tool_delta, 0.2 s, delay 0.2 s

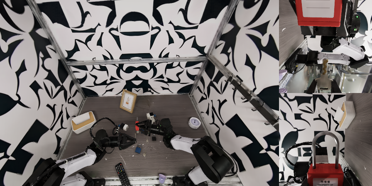R -22 669 348, -97 6 24, 5 100 -2, 38. L -44 661 247, 100 3 3, 3 -100 3, 21. Camera 877, -1 72 70, 100 2 0

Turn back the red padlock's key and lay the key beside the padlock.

R508503465458500488462 L494478463542499500494
